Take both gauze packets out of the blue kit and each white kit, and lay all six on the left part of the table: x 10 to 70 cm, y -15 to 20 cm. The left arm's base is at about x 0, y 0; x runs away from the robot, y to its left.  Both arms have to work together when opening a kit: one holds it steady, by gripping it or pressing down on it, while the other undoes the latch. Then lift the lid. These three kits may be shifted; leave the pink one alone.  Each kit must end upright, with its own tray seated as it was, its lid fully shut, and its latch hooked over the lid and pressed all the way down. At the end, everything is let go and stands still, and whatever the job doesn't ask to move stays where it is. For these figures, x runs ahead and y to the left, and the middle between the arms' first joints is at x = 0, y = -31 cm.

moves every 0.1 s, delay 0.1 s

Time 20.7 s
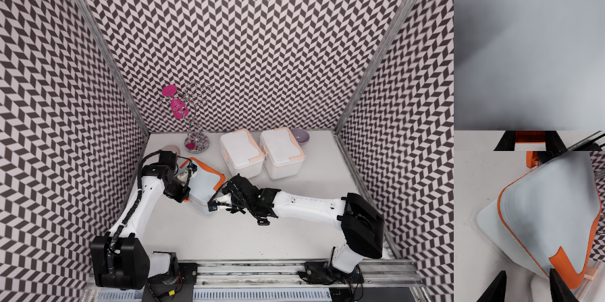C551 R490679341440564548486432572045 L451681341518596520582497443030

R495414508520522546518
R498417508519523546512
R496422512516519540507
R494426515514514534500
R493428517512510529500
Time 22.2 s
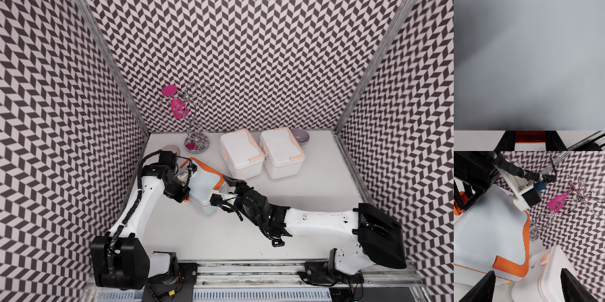C551 R490658341436521574537424554065 L451681341518596520582497443030

hold
R499502499
R499503499
R499503499
R499503500
R500503500
R500503500
R500504500
R500504500
R500504500
R500504500
R500504500
R500504501 L500494500501500500500
R500504501 L499489500501499499500
R500505501 L500479501503499498500
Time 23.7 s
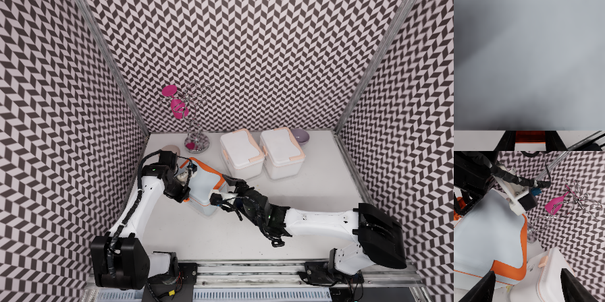C551 R490657341435519574539425553065 L451681341518596520582497443030

R500505502 L502469503504500497500
R500505503 L505461506506500496500
R500505503 L507456508507500494500
R500505503 L510456510508500494500
R500504503 L511460511507500493500
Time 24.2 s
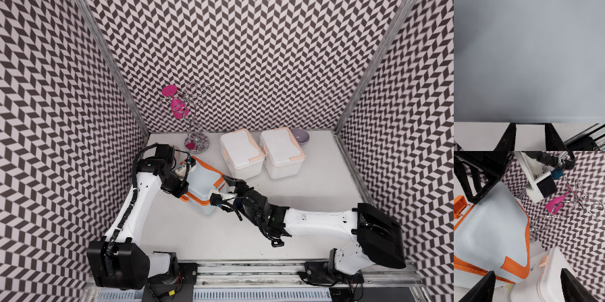C551 R490657341436520574538424553065 L452670343519595524582499442031

R500504503 L510471509505500494500
R500503503 L510476509504500494500
R500503503 L511478509505500494500
R500503503 L512477510505500494500
R499503502 L513477510506500494500
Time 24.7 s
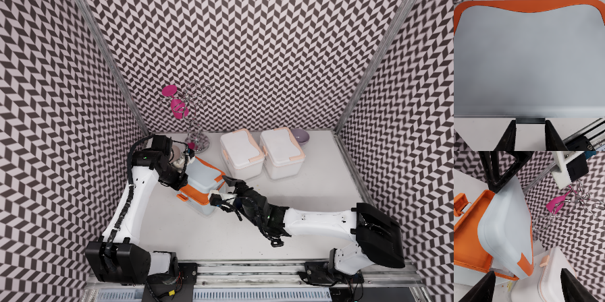C551 R490658341436520574538424553065 L453662346521594528582499443031

R500502502 L511481508505500494500
R500500502 L511483508505501494500
R501499502 L511484508505501495500
L511484508505501495500
L512484509505501495500
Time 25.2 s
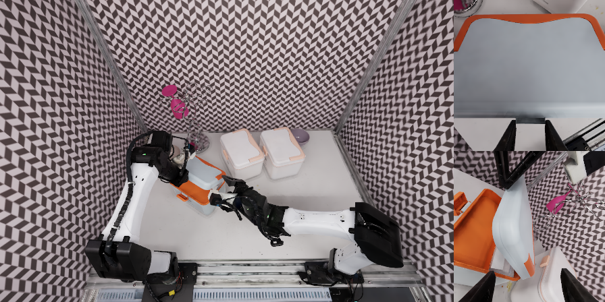C551 R489658342436520574538424553065 L454658348522593530582499443031

L512483509505501495500
R500502499 L511485508505501495500
R501502499 L509487506505501495500
R501502500 L508489505504501495500
R501502500 L508490504504501495500
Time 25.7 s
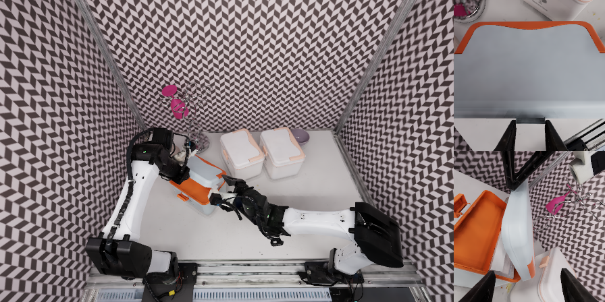C551 R489658342435519574538424553065 L455656349523592531582499443030

R501502499 L508490504504501495500
R501502500 L508490504504501495500
R501502500 L508491504504501496500
R501502500 L507492504504501496500
L506493503503500497500
L504495502503500497500
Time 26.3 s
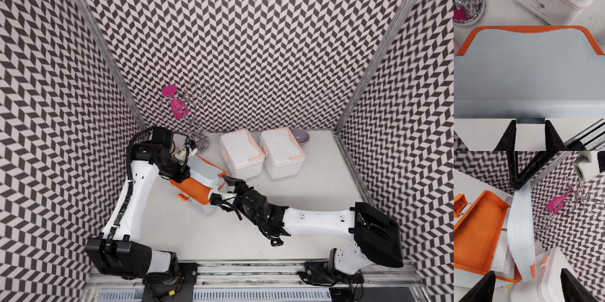C551 R489658342435520574538424553065 L456655350525591532582498443031

L503496501
L501497500
hold
hold
L499500498
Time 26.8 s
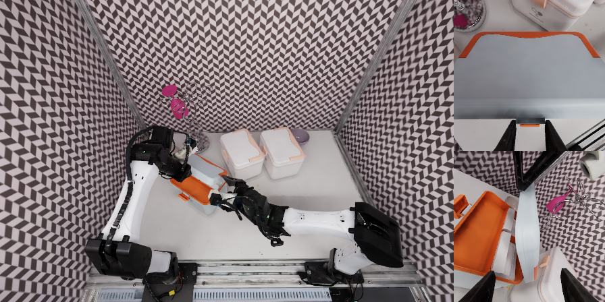C551 R490658342435520574538424553065 L458654351527590534582497443031

L498501498
L498502498
L497503499
L497504499
L497504498
L497504498
L497504499
L498504498
L498504498
L498504498
L498503498
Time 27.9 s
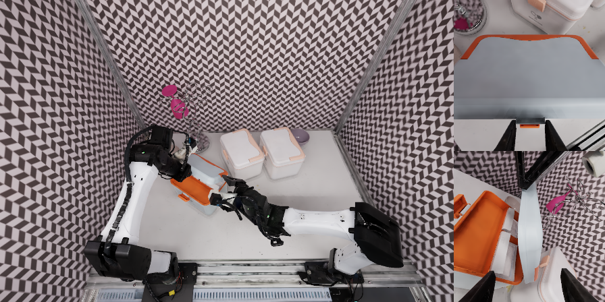C551 R490658342435520574538424553065 L458653351528589535582497443030

L498502498
L498502499
R487500508500499499500 L498502499
R475500517 L499502499
R472499519 L499502499
R476495515 L498502499
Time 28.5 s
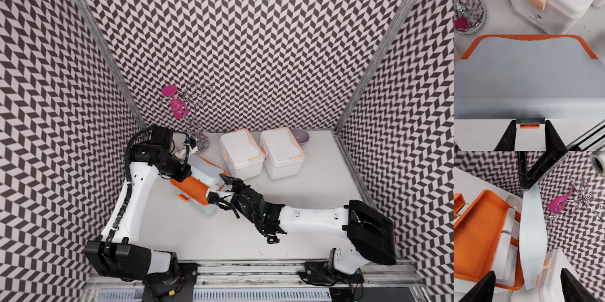C551 R486660345436521574537424554065 L458653351528589535582497443030

R483492509 L498502499
R488491505501499502484 L498502499
R491493504500499501483 L499502499
R494495502500500501490 L499502499
R494494502 L500501499
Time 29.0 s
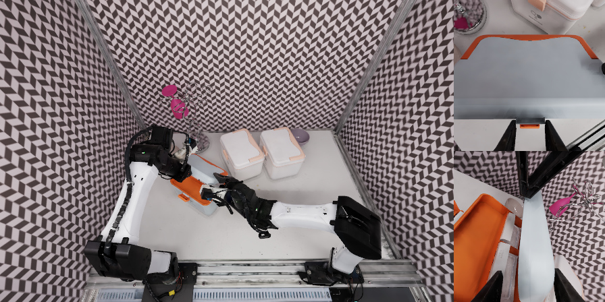C551 R482660348435521573536424554049 L458653351528589535582497443030

R494494502 L500501498
R494494502 L500501499
R496494501500500501468 L499501499499500501517
R498497500500500501468 L499501499499500501517
R499499500500500500483 L500501499499500500511
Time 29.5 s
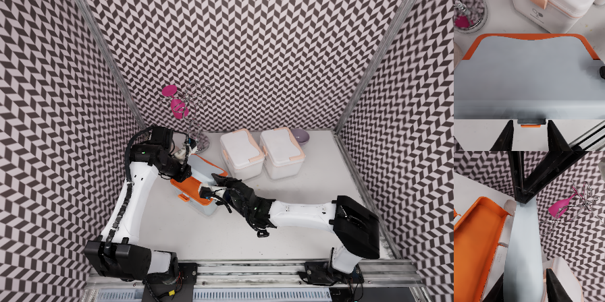C551 R481659349435520574537424553029 L457653350526590535582498443041

R499502499499499500494
R499501499499499500494 L502499501
R499501499499499500494 L502499502
R499501499499499500504 L498497496499493499500
R499502499 L494494491498485498500
R503497504493499505500 L493494489498477498500
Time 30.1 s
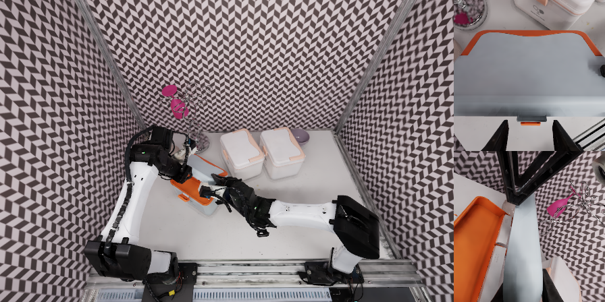C551 R481658349436520574537424553024 L457654350525591534584497445046

R507492510486499510500 L493494487498473498500
R510488514480499514500 L497497490497471497500
R514488516477499516500 L498503492496470497500
R517489516475500516500 L500508496495469498500
R518491516475500516500 L501510497495468498500
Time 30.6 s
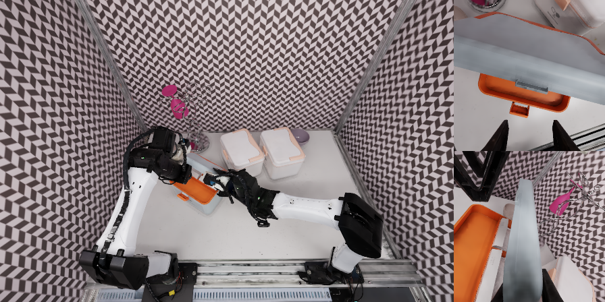C551 R483655354432524570546439565024 L457652347518591538595493471046

R518494516474500516500 L501509499496467498500
R519496516474500516500 L501510501496467498500
R519498516474500516500 L502512502496467499500
R519500516474500516500 L503514504496467499500
R519503515475500516500 L504515504496466499500
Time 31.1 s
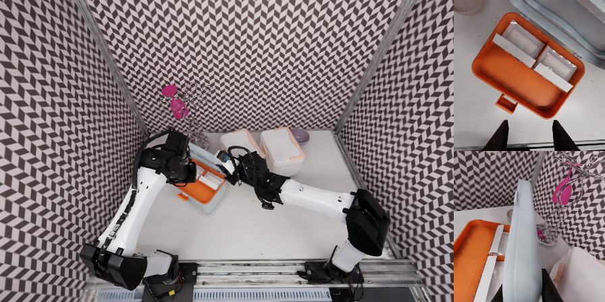C551 R489651364427528562556472578024 L461654347508592538599489504046

R518505515475500515500 L503515504496466499500
R517507515475499515500 L505514505496466500505
R515509516475499515500 L506514505497466500505
R513511516475499516500 L509513507498466500507
R512512515476498516500 L510511508499466500500
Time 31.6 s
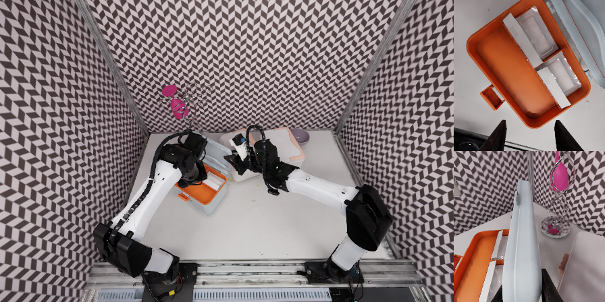C551 R497652372422530555559508580024 L465660349498595532592489539052

R507510509483498511500 L513512510499466500508
R501507502490498506500 L515514511498467500506
R498505497496498502500 L515517511498468501509
R498503497 L515518510498469501507
R498503497 L508512505499476502500
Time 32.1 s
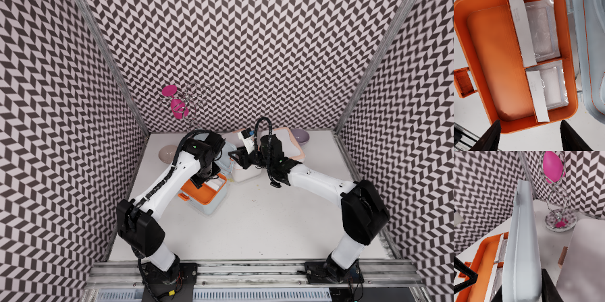C551 R500654377419530550558529576024 L474667354490596525572489569064

R498503497 L502513502499483503500
R498503497 L497514499498488504500
R498503497 L496516499497491505500
R498503497 L495519499496494506500
R498503497 L495519498496496506500
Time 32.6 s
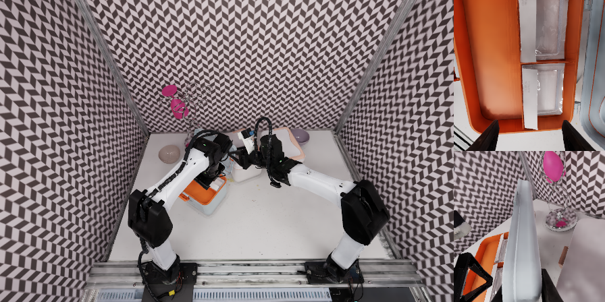C551 R500654377419530550558530576024 L476671355486597521559491580066

R499503498 L494518497497497506500
R499502498 L494517497497498506500
R499502499 L495516497497498506500
R500502499 L495516498497499506500
R500502499 L495515498498499506500
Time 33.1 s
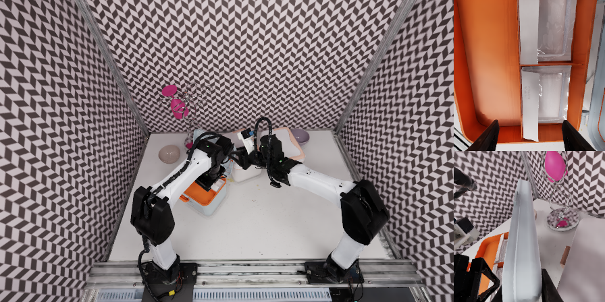C551 R500654376418530549557530576024 L476676355485597518558494581066

R500502499 L494512498498499506500
R500502499 L494509498498499506500
R500502499 L494507498499499505500
R500502499 L494507498499499505500
R500502499 L494506498499499505500
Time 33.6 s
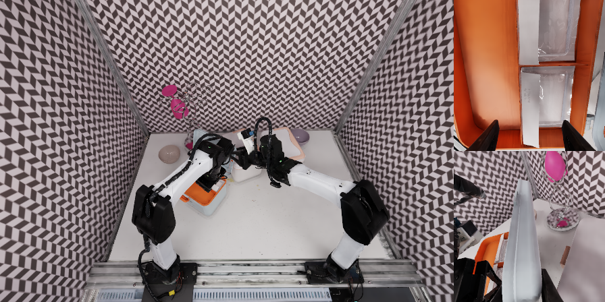C551 R500654376418530549557530576024 L476678355483597517558495581066

R500502499 L495505498499499505500
R500502499 L496504498499499503500
R500502499 L496502498
R500502499 L497501498
R500502499 L498500498
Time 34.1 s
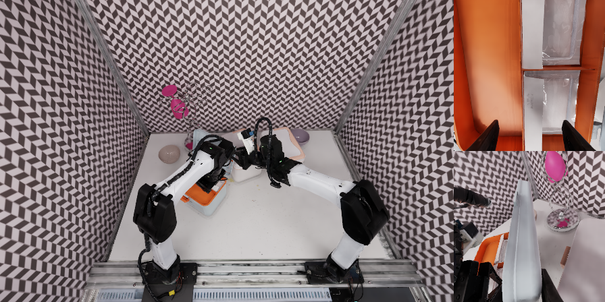C551 R500654376418530549557530577024 L475679355480596517557498582066

R500502499 L498500498
R500502500 L499500499
R500502500
R500502500
R501502500
R501502500
R501502500
R501502500
R501502500
R501502500
R501502500
R501502500
R501502500
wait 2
L501499500500500500460
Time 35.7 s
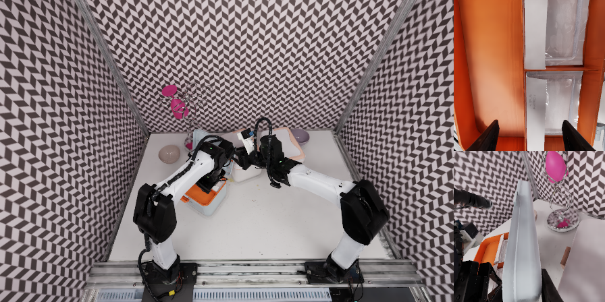C551 R500654376418529549557530577024 L475679354479596516557499582066

L501499500500500500460
L500499500500500500460
L500499501500500500472
L500499501500500500482
hold
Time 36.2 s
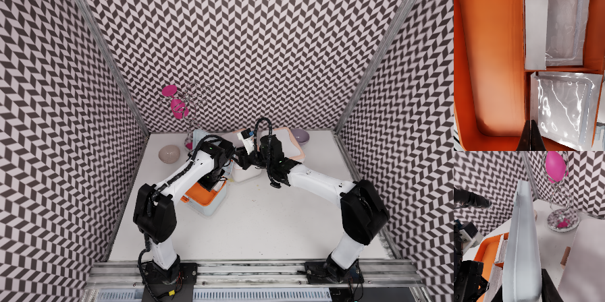C551 R500654376418529549557530577024 L475679354479596516557499582001

hold
hold
hold
L500487500502500498499
L500474500504499497499
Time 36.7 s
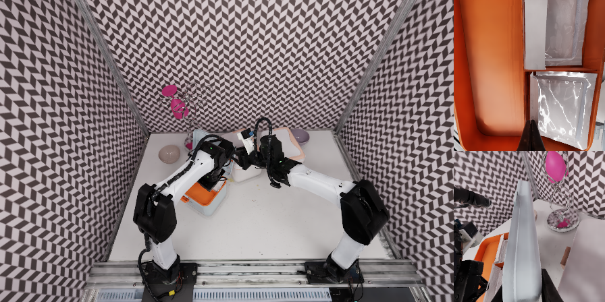C551 R500654376418529549557530577024 L475679354479596516557499582001

L499457498509499494499
L497446494513499491499
L493438490516499488499
L493433489518499486499
L496452492513500490499
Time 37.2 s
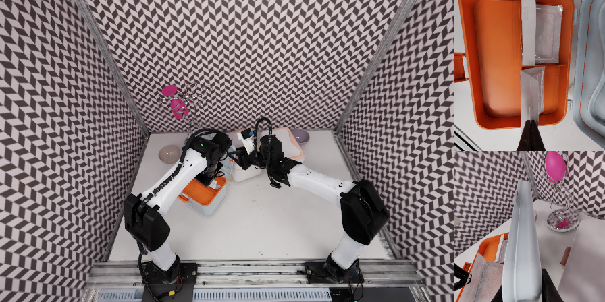C551 R500654376418529549557530577024 L475663354487595528556484581001

L497475495507500494499
L499494498502500497499
hold
hold
hold
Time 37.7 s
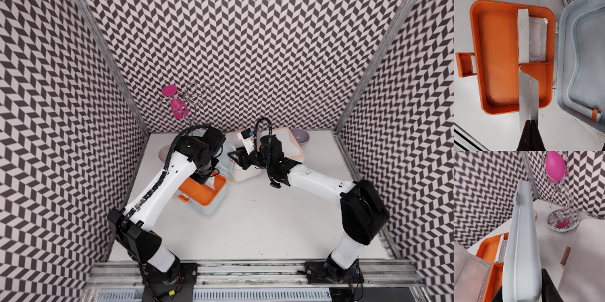C551 R500654376418529549557530577024 L474653352492593536555474579001

hold
hold
L499498501
L500496501
L500497501
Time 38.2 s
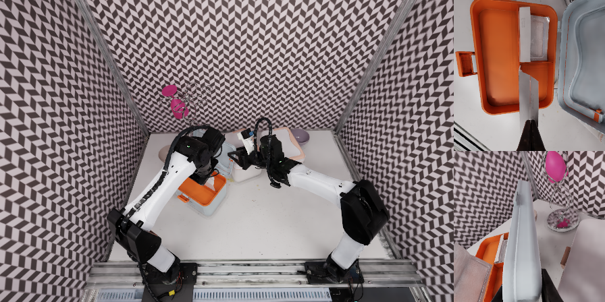C551 R500654376418529549557530577024 L474654352493593535555474580001

hold
hold
hold
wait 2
L476499512499510503499
L451499524498519506499
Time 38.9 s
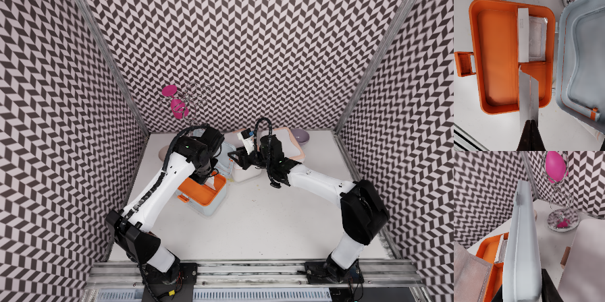C551 R500654376418529549557530577024 L473653353494593536555473579001

L432498533498528509499
L431498534498536510499
L438497535497542510499
L440496540498545510499
L444504542497545510499
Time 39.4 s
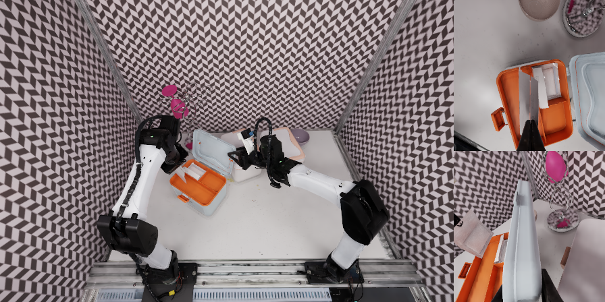C551 R500654376418529549557530577024 L444652364494594535574481565001

L447513538496544510499
L460532530496541508499
L470547526498538507499
L481564521499534506499
L486576521500531506499
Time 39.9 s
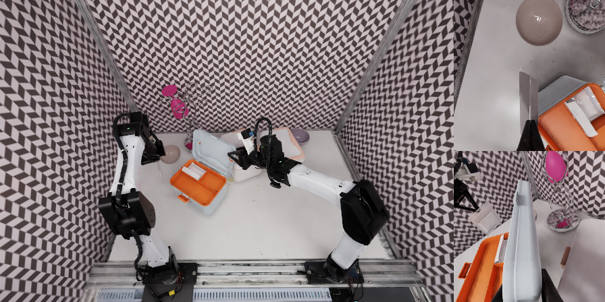C551 R500654376418529549557530577024 L423662373498595530595492530001

L482573523502526505499
L475565525504521505499
L464546525506514503499
L457533521507510502499
L460530517506507501499
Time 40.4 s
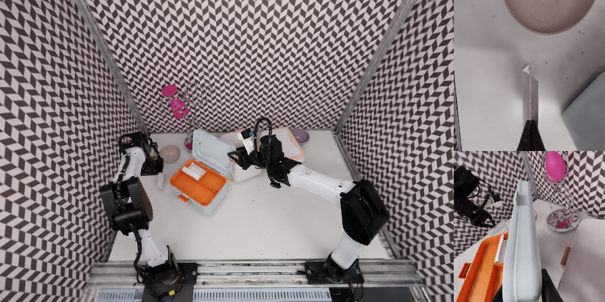C551 R500654376418529549557530577024 L413688374501597526600497507001

L466533512504506500499
L478542510502506499499
L485547509501505499499
L493536508501504499523
L497521508502504499523
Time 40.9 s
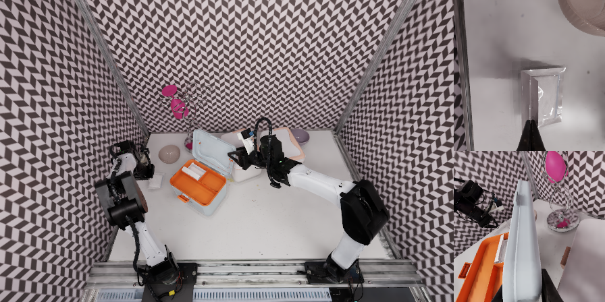C551 R500654376418529549557530577024 L400700375500596528600498504004

L500509509503503499516
L501506508503502499500
L501507505
L502507504
L503485502500501498505
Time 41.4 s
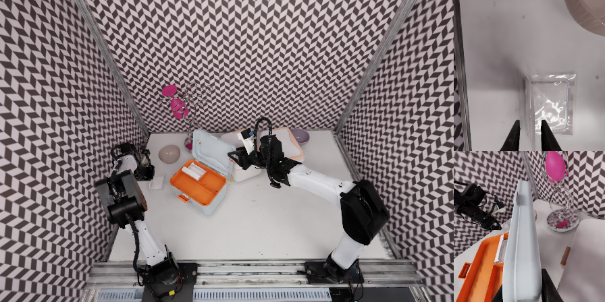C551 R500654376418529549557530577024 L399703377500595530600499502022

L503463501499501498505
L514444500500497498512
L524432499501494498510
L542432491500489496517
L554430488500485495512
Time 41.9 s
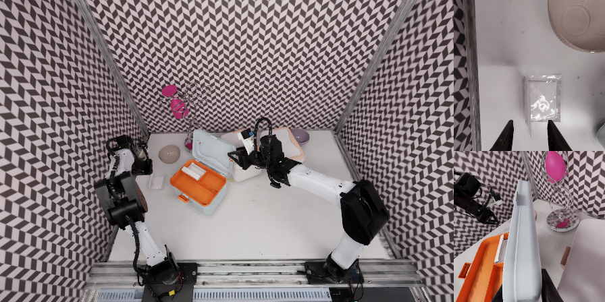C551 R500654376418529549557530577024 L401690378502595531600497504038

L558435486500481495517
L556440483499477495511
L554453481498471496511
L553464480498466496505
L553477478498460497500
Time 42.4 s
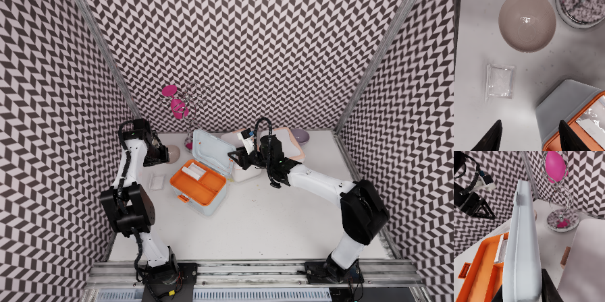C551 R500654376418529549557530577024 L426670377503595532597490521061

L552484479498455498500
L549491479498451498500
L548495479499448499500
L536500482499453501500
L525505486499459503500
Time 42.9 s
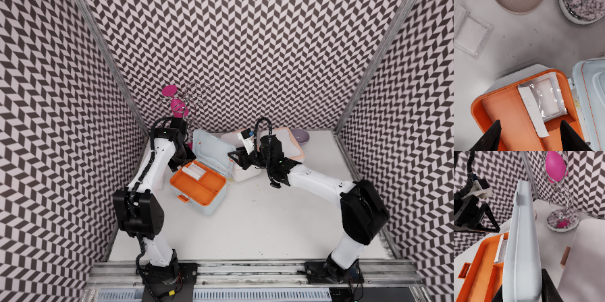C551 R500654376418529549557530577024 L451668371495596527579487561062

L507515491497470505500
L495522493495479508500
L490525494494487509500
L491529493494492510500
L492520495496495508500
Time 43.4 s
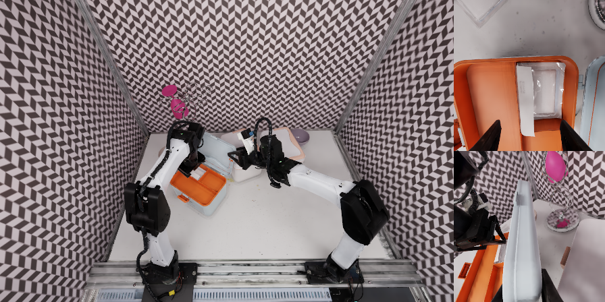C551 R500654376418529549557530577024 L456675369486597519559493580062

L494510497498497507500
L495501499500498506500
L495499498500498506500
L496499498500498505500
L496499497500498505500
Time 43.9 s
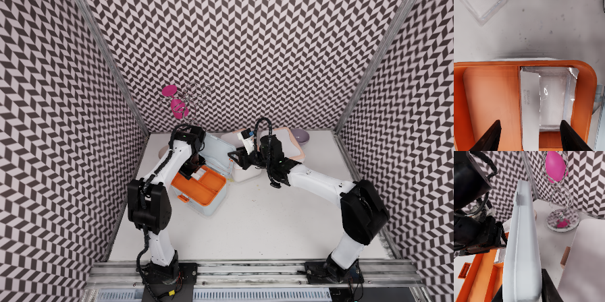C551 R500654376418529549557530577024 L455679369484597516558496582062

L496499497499498504500
L497500497499499503500
L497500497
L499500498
hold
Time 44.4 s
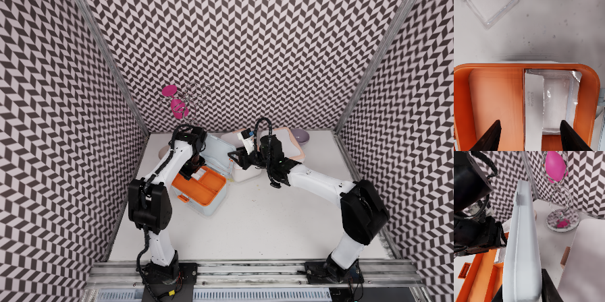C551 R500654376418529549557530577023 L454679369480597516556498583062

hold
hold
hold
hold
L501500500500500500460
L501499500500500500460
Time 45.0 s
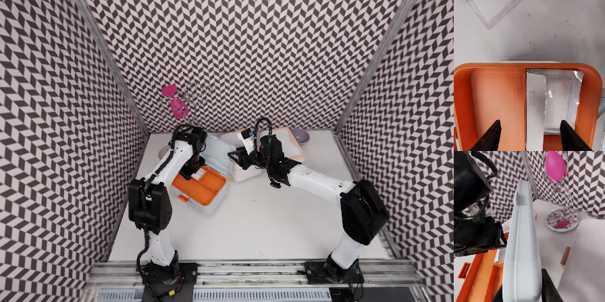C551 R500654376418530549557530577023 L454679368479597516556499583053

L500500500500500500460
L500500501500500500476
L500499501500500500488
hold
hold
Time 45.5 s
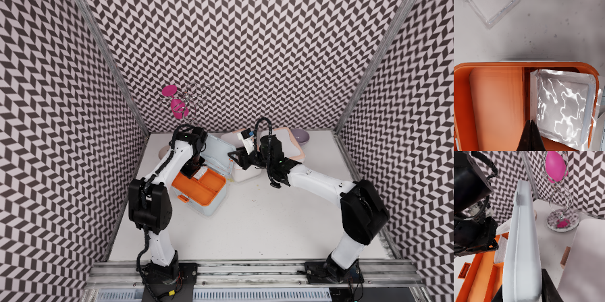C551 R500654376418530549557529577023 L454679368479597516557499582001

hold
L500486501503500498499
L499472501505500497499
L498456499510500493499
L497444495514501490499
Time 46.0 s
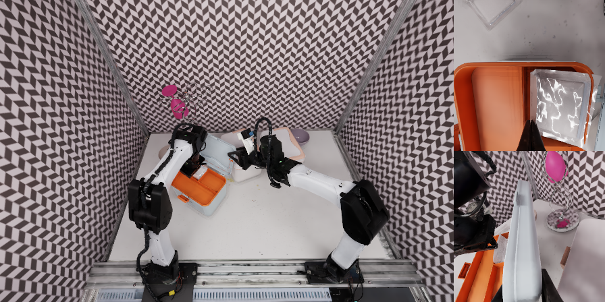C551 R500654376418530549557529577023 L455676369480596517557498582001

L495435491517501487499
L494429490519501486499
L497449493514502489499
L501472494508502493499
L503492496502503496499
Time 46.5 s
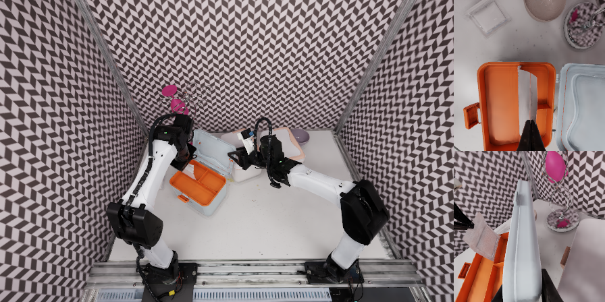C551 R500654376418530549557529577023 L452655367490593535554475581001

L502498498501503497499
L502497499501502498499
L501497500501502498499
L500497500
L500497500
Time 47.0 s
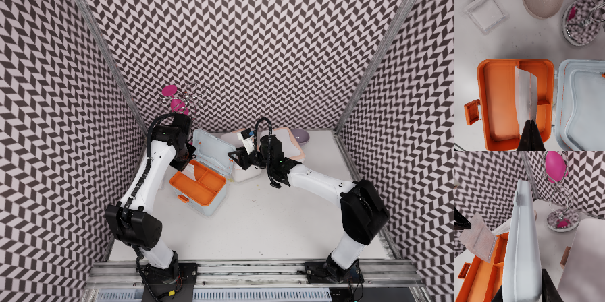C551 R500654376418530549557529577023 L453654366493593535554475580001

L499497500
L500497500
L500497500
L500497500
L500499501
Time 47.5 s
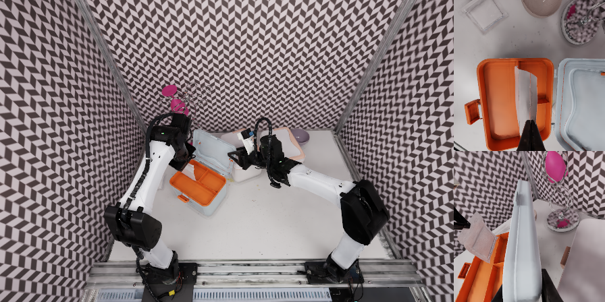C551 R500654376418530549557529577023 L453654366494593535555474579001

hold
hold
hold
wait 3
L486500494500507502499
L472500489499515504499
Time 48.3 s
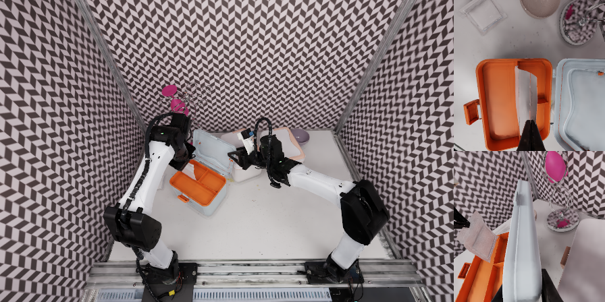C551 R500654376418530549557529577023 L453653366494593536555473579001

L474499489499514504499
R496498494506500495500 L472496488499519505499
R493494488513500491500 L473497488499524505499
R493495489512501491500 L480501489498521504499
R492496488515501489500 L475500488498522505499
